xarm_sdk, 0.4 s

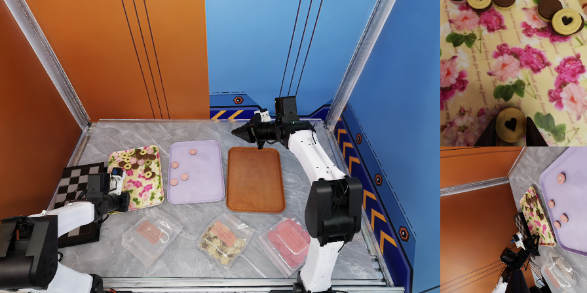R 457 -114 258, 32 87 -38, -23 -32 -92, 0. L 343 301 23, 58 -7 -81, -10 -99 1, 29. Camera -128 -62 881, 64 0 -77, 0 -100 -1
right.set_servo_cartesian([457.2, -113.8, 258.5, -112.6, 5.6, -22.8])
right.set_gripper_position(0)
left.set_servo_cartesian([342.8, 301.0, 23.2, 179.3, -36.0, -5.5])
left.set_gripper_position(263)

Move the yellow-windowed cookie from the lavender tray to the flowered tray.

right.set_servo_cartesian([457.1, -113.7, 258.5, -112.5, 5.6, -22.7])
left.set_servo_cartesian([341.7, 303.9, 21.2, 179.9, -36.5, -5.4])
left.set_gripper_position(341)
